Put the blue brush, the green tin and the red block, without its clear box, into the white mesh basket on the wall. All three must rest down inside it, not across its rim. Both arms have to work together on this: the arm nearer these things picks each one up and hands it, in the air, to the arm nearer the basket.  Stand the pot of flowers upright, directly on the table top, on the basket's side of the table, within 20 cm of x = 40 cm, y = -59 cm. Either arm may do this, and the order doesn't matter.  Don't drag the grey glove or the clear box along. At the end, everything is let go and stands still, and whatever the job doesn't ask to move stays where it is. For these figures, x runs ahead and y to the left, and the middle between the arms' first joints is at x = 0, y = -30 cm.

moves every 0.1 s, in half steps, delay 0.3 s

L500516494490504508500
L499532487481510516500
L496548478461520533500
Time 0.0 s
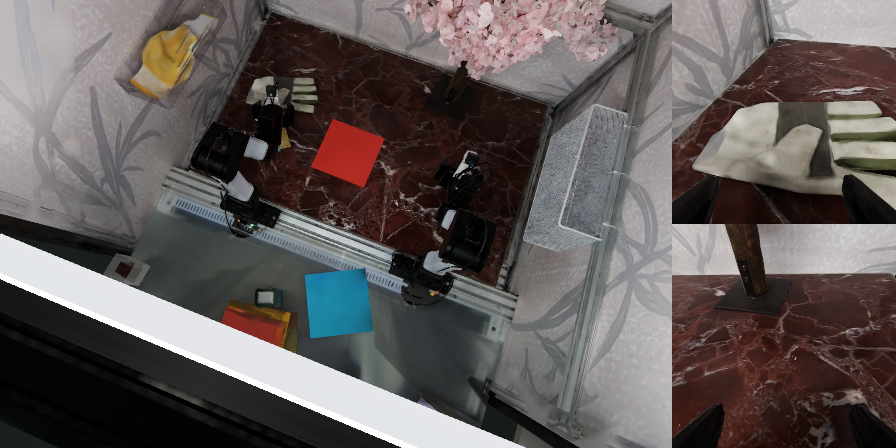C577 R605775362526540588595504470088 L449775419493540591599510504088

L495556472449530544500
L488540470441540552460
L482526466437546553460
L476516451431554553471
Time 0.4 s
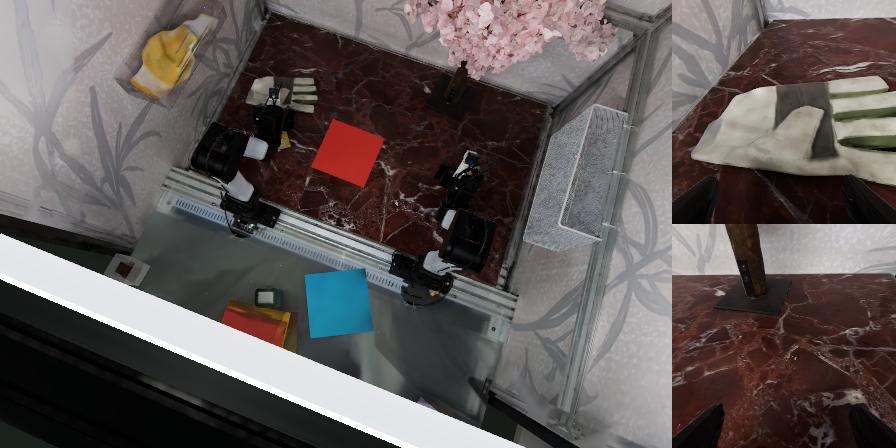C577 R605775362526540588595504470088 L448780417493549587598519497088

L473514438426558553491
L468514420421564551500
L465510406417568550500
L461506397415570545500
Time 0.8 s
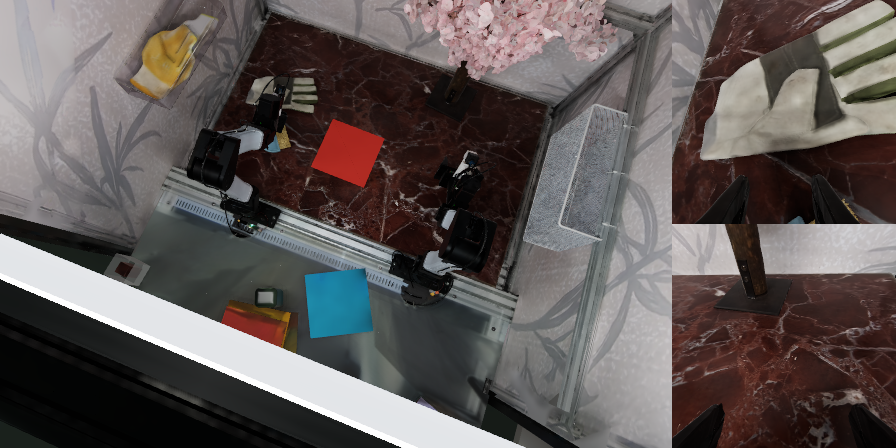C577 R605775362526540588595504470088 L445781415494569572588538472043

L459500392412572539500
L456500389412572533500
L455504387408570528500
L461512403419560519500
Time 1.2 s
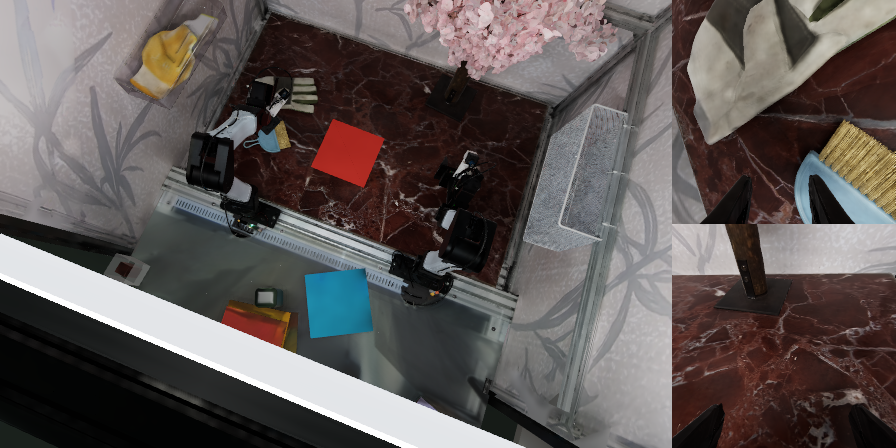C577 R605775362526540588595504470088 L440780407492588546565540435041

L468516425432552512500
L478526444450536505500
L487532456464524501500
L494528464474514500500
